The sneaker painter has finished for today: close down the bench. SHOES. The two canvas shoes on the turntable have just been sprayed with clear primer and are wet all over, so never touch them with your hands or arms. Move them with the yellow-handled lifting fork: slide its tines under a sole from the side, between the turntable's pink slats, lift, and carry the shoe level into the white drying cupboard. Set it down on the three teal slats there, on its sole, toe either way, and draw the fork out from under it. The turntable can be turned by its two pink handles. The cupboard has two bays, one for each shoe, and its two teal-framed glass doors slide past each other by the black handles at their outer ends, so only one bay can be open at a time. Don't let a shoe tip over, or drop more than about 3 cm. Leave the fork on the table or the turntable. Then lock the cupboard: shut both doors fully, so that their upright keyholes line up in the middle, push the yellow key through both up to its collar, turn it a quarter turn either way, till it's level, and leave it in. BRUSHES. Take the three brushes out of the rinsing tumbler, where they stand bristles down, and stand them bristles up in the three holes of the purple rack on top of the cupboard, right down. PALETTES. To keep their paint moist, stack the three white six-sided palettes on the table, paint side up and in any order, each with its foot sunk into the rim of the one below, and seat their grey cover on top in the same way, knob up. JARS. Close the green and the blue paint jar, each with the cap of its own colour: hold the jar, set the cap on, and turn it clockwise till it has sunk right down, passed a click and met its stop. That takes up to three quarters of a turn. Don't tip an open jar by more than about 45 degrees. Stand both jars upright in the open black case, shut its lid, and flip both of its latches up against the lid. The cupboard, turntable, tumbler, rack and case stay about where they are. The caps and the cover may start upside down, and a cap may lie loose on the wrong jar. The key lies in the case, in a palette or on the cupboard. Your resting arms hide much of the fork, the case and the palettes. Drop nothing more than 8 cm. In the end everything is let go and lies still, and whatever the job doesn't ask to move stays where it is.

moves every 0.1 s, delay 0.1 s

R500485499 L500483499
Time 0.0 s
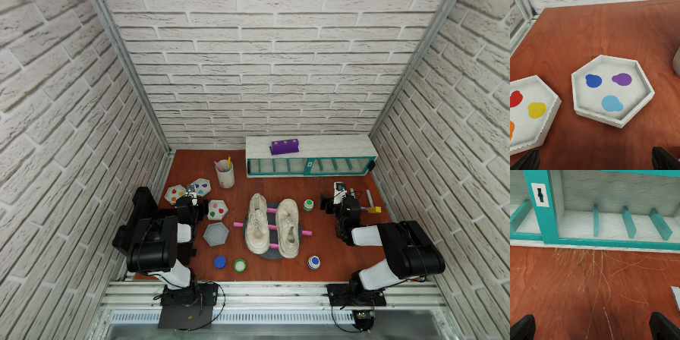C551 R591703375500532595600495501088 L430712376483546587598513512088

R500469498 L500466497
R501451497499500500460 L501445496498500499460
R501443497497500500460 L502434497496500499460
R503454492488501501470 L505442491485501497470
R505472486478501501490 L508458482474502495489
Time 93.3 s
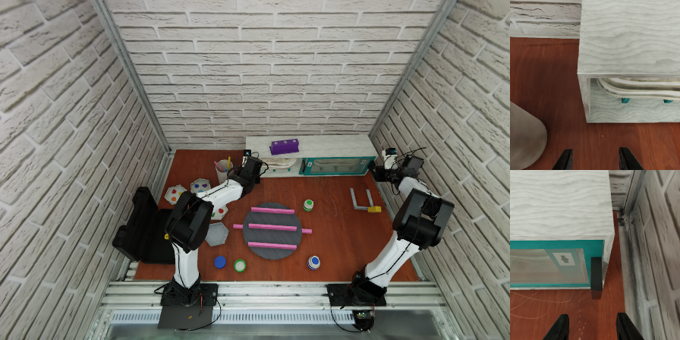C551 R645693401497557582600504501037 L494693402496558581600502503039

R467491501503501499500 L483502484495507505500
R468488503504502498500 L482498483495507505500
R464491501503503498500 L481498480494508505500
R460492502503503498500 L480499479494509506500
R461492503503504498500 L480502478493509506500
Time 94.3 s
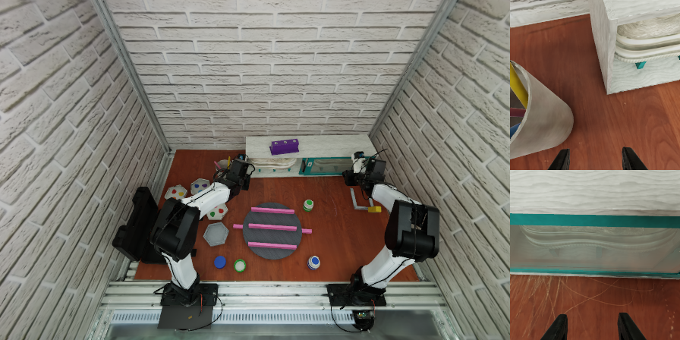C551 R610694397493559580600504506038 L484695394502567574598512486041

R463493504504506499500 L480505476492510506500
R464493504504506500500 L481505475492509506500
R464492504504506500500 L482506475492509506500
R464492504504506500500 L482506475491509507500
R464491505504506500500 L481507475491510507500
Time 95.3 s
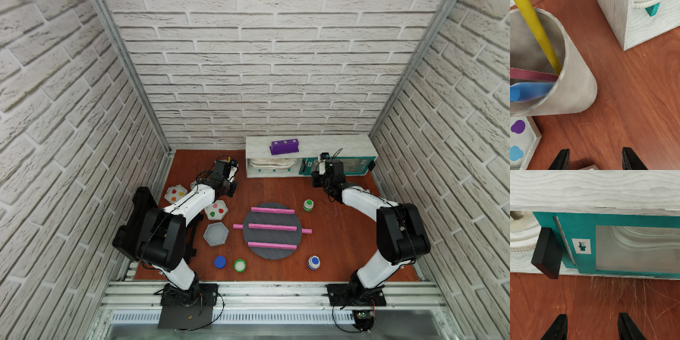C551 R573693396492558581600504507038 L470697384506577564591522466041

R477499516502507500500 L481509471490510506500
R485502512501506499500 L477510466489513507500
R490502511500507499500 L473510462487516509500
R492501511501506499500 L476509465488513508500
R494501509501505499500 L474509462487515508500
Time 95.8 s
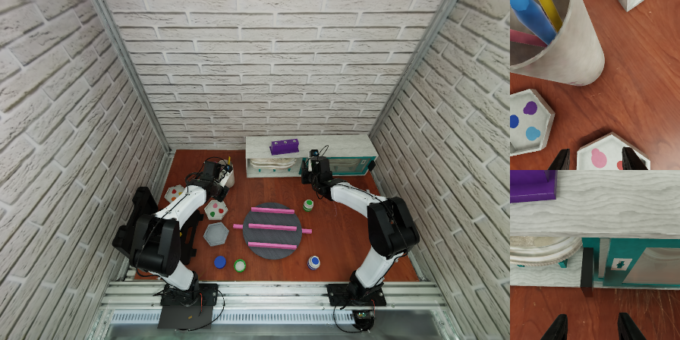C551 R564692400494556583600504505038 L460699377506583556584526453041

R498503506500504499500 L474511459485517509500
R500503506500504499500 L477511462487515507500
R500509515500503499500 L475511459486516508500
R500515524500503499500 L474511456485518509500
R500515522 L479509461486515507500
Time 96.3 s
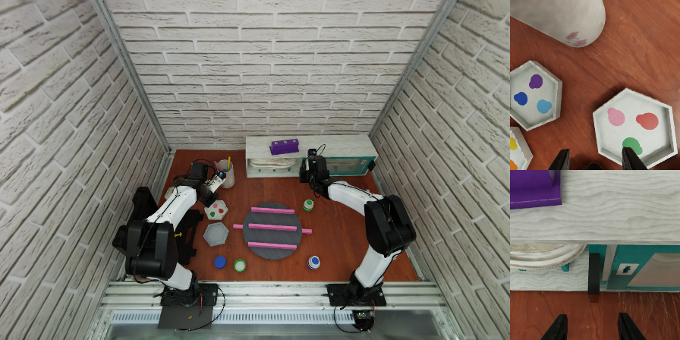C551 R562693402495556582600503504038 L449701369504589546573529438041

R501512521 L476510458485516507500
R501506522503502501500 L475510456484518508500
R501500522505502501500 L479508461486515506500
R501499517504502501500 L478508458486516507500
R500498511504501501500 L476508456485518508500
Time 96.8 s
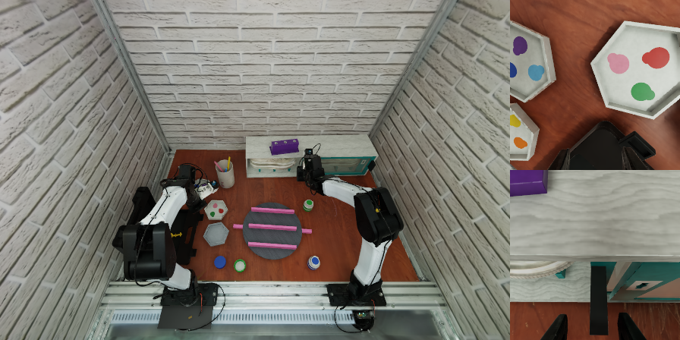C551 R562699407496558581600503503038 L438703360500594534559527424041

R500496509504501501500 L479507460486514507500
R500496509503501501500 L476508457485515508500
R501497508 L474510454483517509500
R501497508 L478509458485514507500
R491498506503500500484 L476509456484515508500
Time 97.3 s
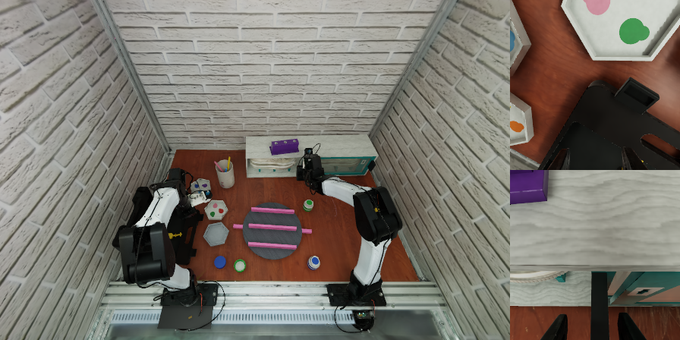C551 R561698408496557582600503503038 L427705351494597523543523413041

R481499504503499500484 L475509455484517509500
R481499502502499500491 L479507458485514507500
R470498500502498500500 L479507458485514507500
R459498499502496501500 L480507459485515507500
R457498499502495501500 L482508460485514506500
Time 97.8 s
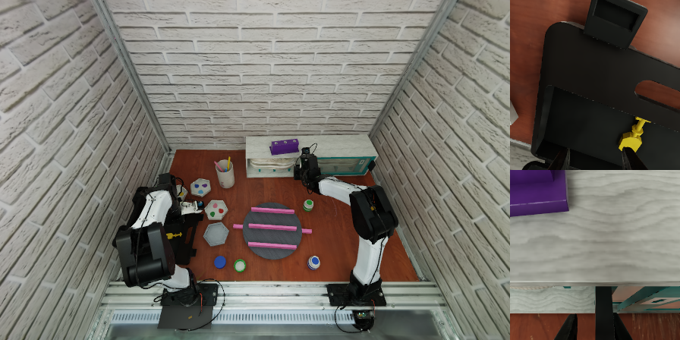C551 R557699410497555583600502502023 L415707343486598514527517405041

R452497498503494502500 L485507462486512505500
R452498498503494502500 L488506465487511504500
R457497499503496501500 L491505467488509503500
R453497499503495502500 L496504473490507502500
R452497498503495502500 L501502477492504500500
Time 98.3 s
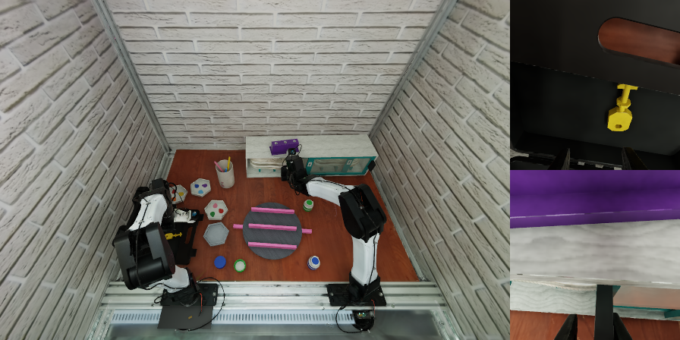C551 R541699410491553584600502509023 L408709336480598507515510402041

R457497498502496502500 L504502479494502499500
R455497498502495501500 L505502480494501498500
R454497497502495501500 L505502480494501498500
R458498497502496501500 L505502481494500498500
R456498496502495501500 L505502482495500498500
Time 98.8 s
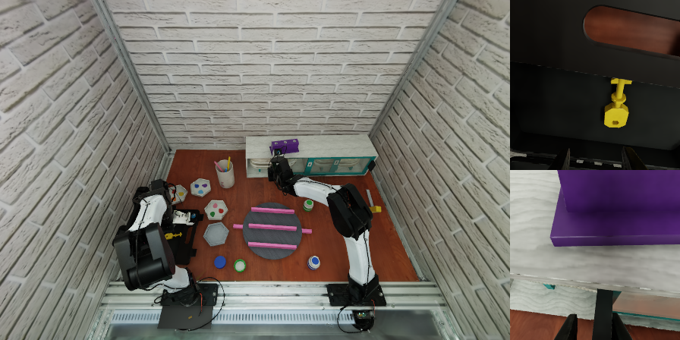C551 R525698410486550585599503515023 L407709335479598505512508401041

R454498496502495501500 L504501487496500499500
R458498496502496500500 L503501492
R456499495502496500500 L501500497
R458499494501496500500
R463499494501496500500
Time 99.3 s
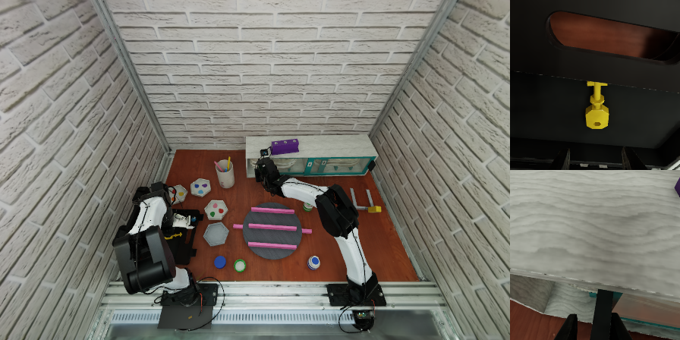C551 R510698411481547586598503520023 L408709331480598501512504401041

R468499494500497500500
R473499494
R478500495
R480500494
R482500494
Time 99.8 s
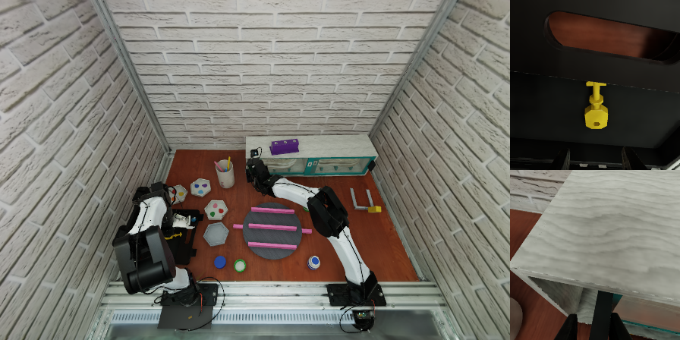C551 R500698411479547586597503523023 L408709331480598501512504401041

R483500494
R486501494
R487501494
R486501494
R484501494
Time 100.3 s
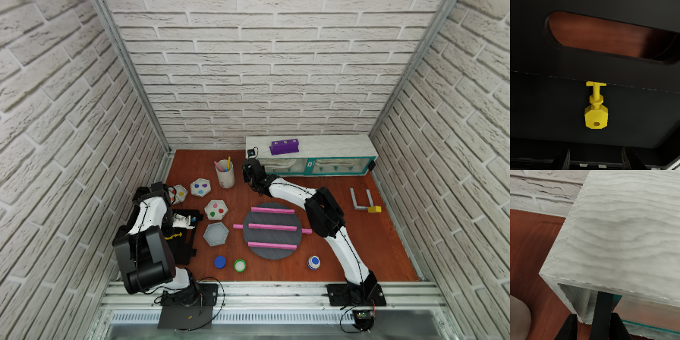C551 R497698411479547586597503522023 L408709331480598501512504401041

R484501494
R487501494
R490501494
R492501494
R492501494
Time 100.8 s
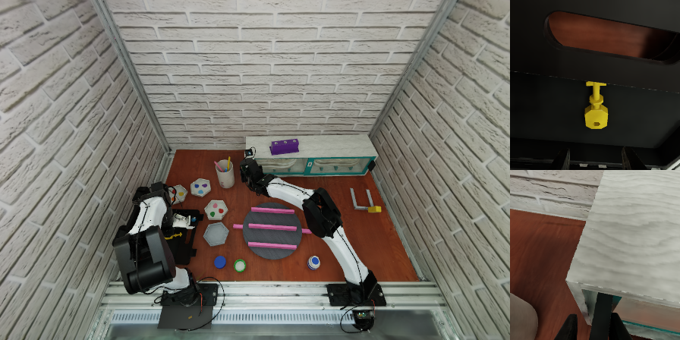C551 R494698411479547586597503522023 L408709331480598501512504401041

R492501494
R493501494
R493501494
R495501496
R497502497
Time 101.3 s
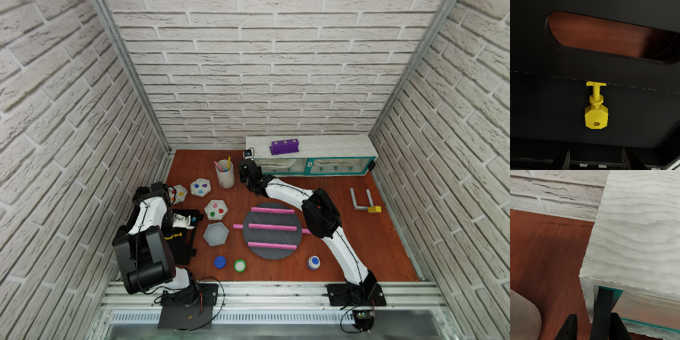C551 R493697410480546586598502522023 L408709331480598501512504401041

R497502498
R497502498
R497502498
R498501498
R498501498
R498501498
R498501498
R498501498
R498501498
R498502498
R498501498
R498501498
R498502498
R502501499500499500508 L498511499
R505501499500499500508 L495522498500499500500
R506502499 L494530497
R508500501 L492531499
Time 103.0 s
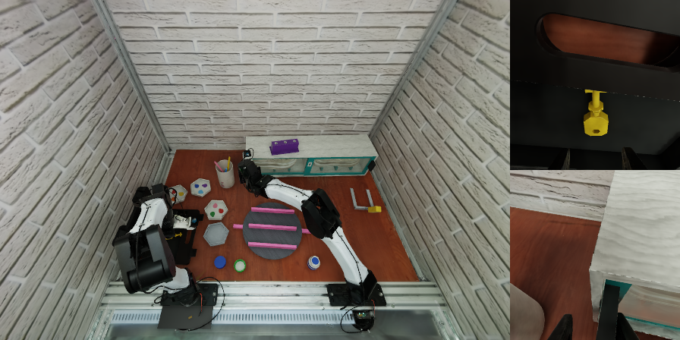C551 R492698409479547586597503523031 L408713330480598501512503401041

R511489491 L492523503
R514479480 L492518505
R518474474502501502500 L494510505
R519460479506504506500 L496506503
R527455490510508511500 L497503501
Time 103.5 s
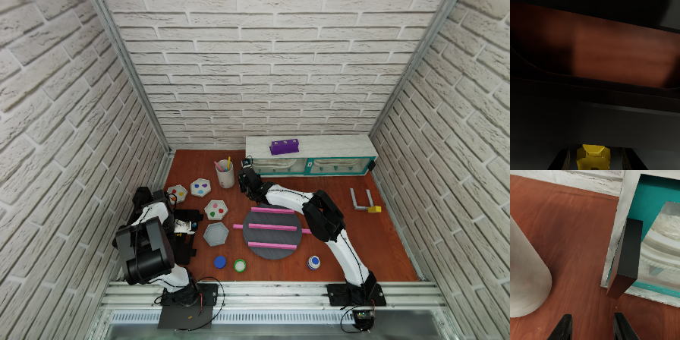C551 R492703398475553581596501529031 L406721330480598501513504401041

R535458498513511514500 L498502499
R540464501514513516500 L499502498
R539467501514514517500 L499502498
R537463500515515518500 L500502498499500499460
R536459499516516519500 L500502498499500499460
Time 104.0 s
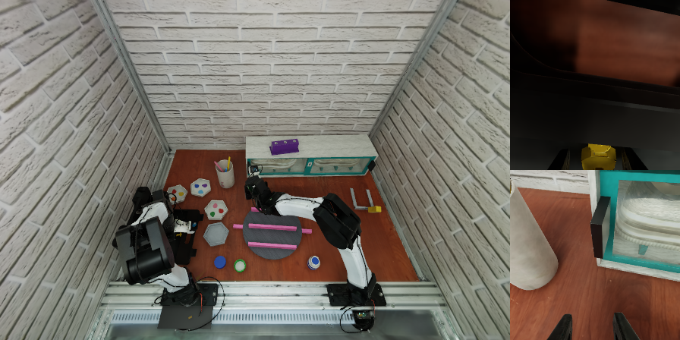C551 R498701389472546584596511526031 L406721331480598502512505401032

R535456498517516520500 L500488499499500499478
R535457497517516521500 L500474499499500500478
R536459496517517521500 L503466501499498499478
R537460495516517520500 L506462506501497499490
R536461495515517520500 L517466512501493495490
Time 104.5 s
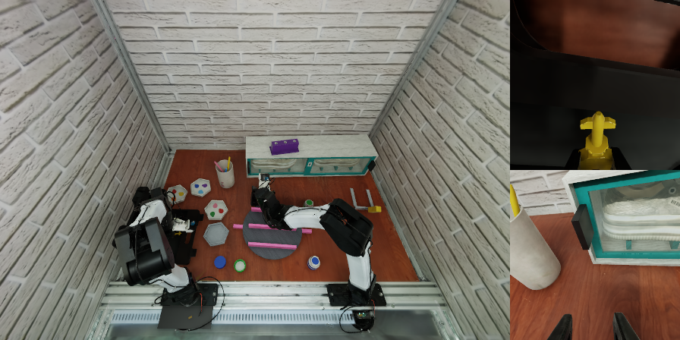C551 R504698381472532590595525521031 L405716331480598500513503401023

R536461495515517520500 L528471517500489491490
R533463501513516517500 L528478515500490491490
R533466501512515515500 L532482516499487489490
R533467501511515514500 L535482515498485487490
R534469498511515514500 L538479521499484486490
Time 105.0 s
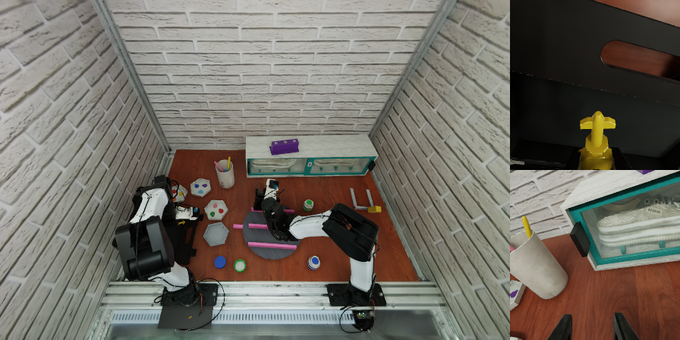C551 R508694375474519595591538517031 L412708338486599500522503403023

R534470496511515514500 L542477523500483486490
R535471496510515514500 L543477521499482485490
R536472496510515514500 L543478520498482485490
R536471496510515515500 L543478520497482485490
R536471494510516515500 L544478520496482485490
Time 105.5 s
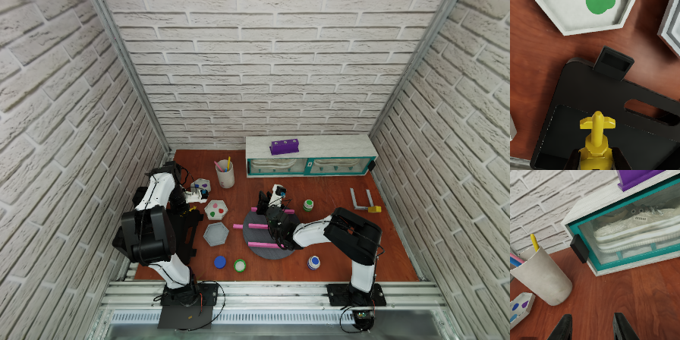C551 R511691369478510597587547515031 L426701349500600500539500408023

R536472493510516515500 L544477520496482485490
R536473494509515515500 L545477519496482484490
R536474496509515514500 L545477518495482484490
R535476497508514513500 L545477518495482484490
R531478501506513511500 L546477518494482484490
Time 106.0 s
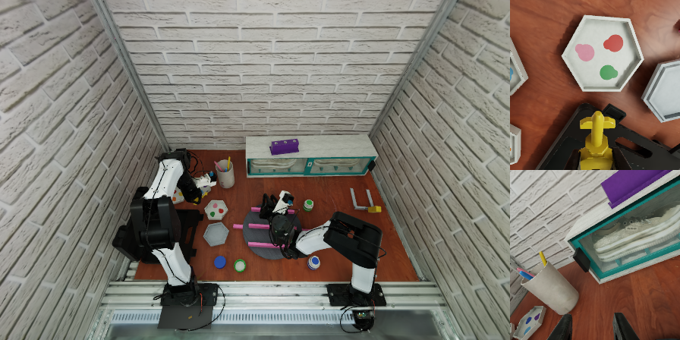C551 R515688364483500599582556514031 L440694359515599500554492416023

R528481504505512508500 L547477518494482484490
R526483507504511506500 L546478517493483485490
R525486507503510505500 L547478517493483484490
R524488506502509503500 L548479516492483484490
R524489506502509503500 L547479515492484484490
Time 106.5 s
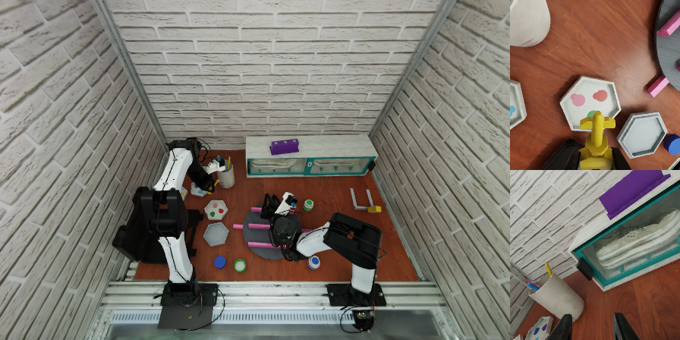C551 R516685363486496599578561513031 L456688369529596500567480428023

R520491506501508502500 L549480515491484484490
R515494506501506501500 L549480515490484484490
R509499504500504500500 L544482512491486485490
R504501501 L542484510490487486490
L540485508490488487490
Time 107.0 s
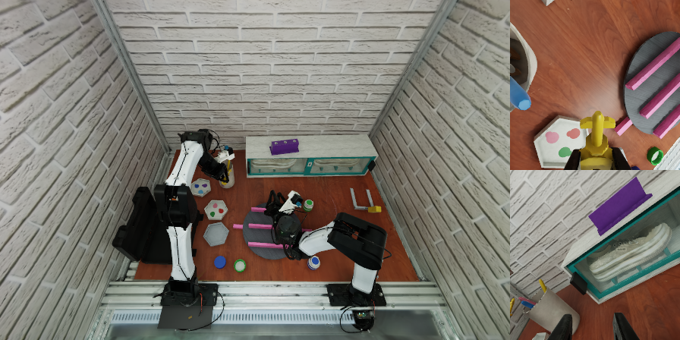C551 R522682364494494600577563508031 L471683377543590500574465442023

L540487508490489487490
L541489506490490487490
L530490502492492490490
L528490502493493491490
L526490502493494491490
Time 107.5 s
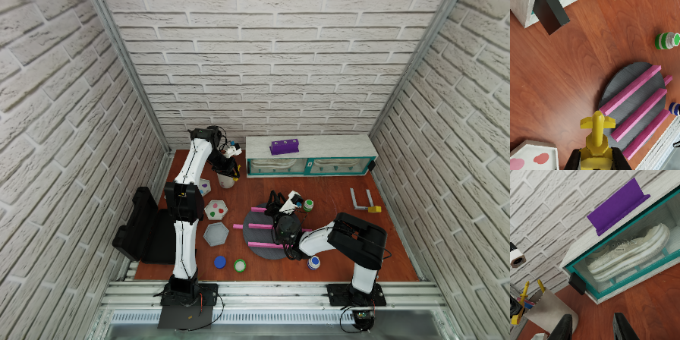C551 R522682364494494600577563508031 L483681381552585498575452455023

L527491504494494491490
L523493501495496493490
L521494499495497493490
L519493500496497493490
L520493501497497493490
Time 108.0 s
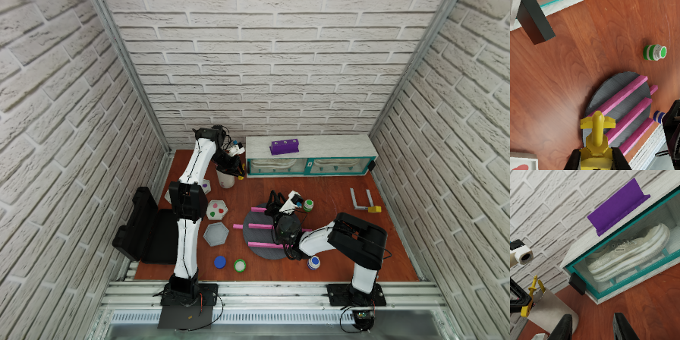C551 R522682364494494600577563508031 L488680383557582496575446462023

L520494501497498494490
L521494501497498494490
L520494502497498494490
L517494501498498494490
L514493501499499495490
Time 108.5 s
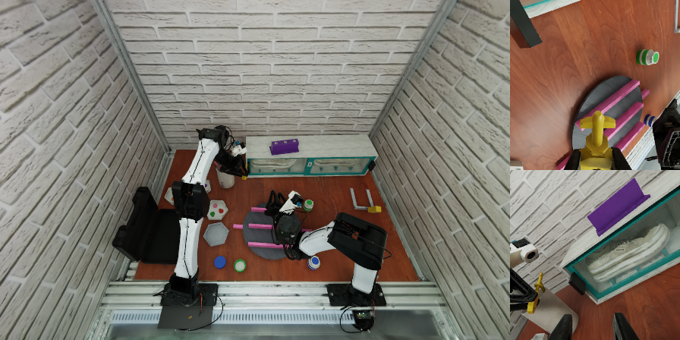C551 R522682364494494600578563508031 L492680383559581494575443467023

L512493500500500495490
L511493500500500496490
L511493500500500496490
L511493500500501496490
L509494500501501496490
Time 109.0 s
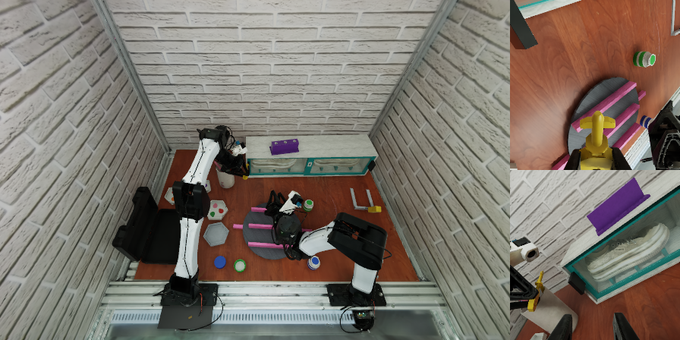C551 R522682364494494600578562508031 L493680383560580494575441469023

L506496499
L502499498
hold
hold
L499497500
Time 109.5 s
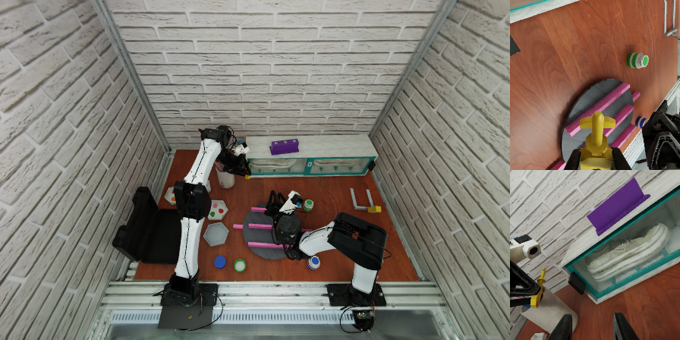C551 R522682364494494600578562508031 L496679383563578493573439468023

L499497500
L499496500
L499496500
L499497500
L499497500
L499497500
L509498500498498498490
L519500500495496496490
L528501499493494494490
L534503498491494494490
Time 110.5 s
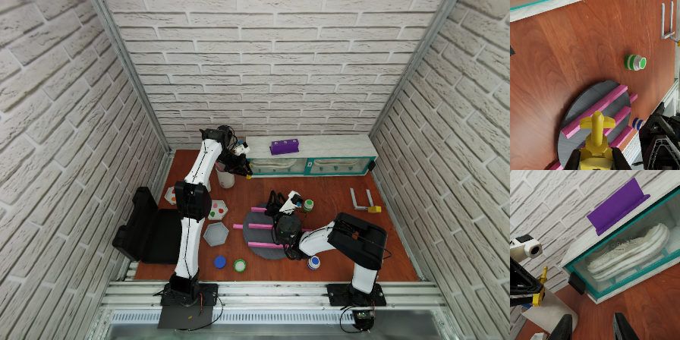C551 R522682364494494600578562508031 L498679383564577493572437471023

L534504496490493493490
L533501497491493493490
L531503496490492493490
L531499496491492493490
L529496495492492493490
